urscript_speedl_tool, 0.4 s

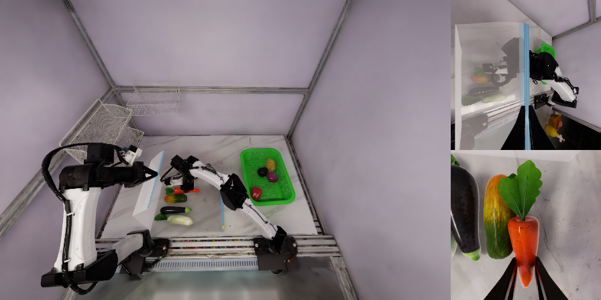R -207 856 400, -24 97 -9, -13 6 99, 26. L -272 561 322, 59 68 43, 75 -67 3, 3. Camera 911, 1 78 63, 100 -2 0

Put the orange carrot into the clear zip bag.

speedl(in_tool([-0.008, 0.000, 0.029, 0.00, 0.01, 0.00]), a=5) # right
rq_move(213) # right
speedl(in_tool([0.000, 0.000, 0.000, 0.00, 0.00, 0.00]), a=5) # left
rq_move(255) # left
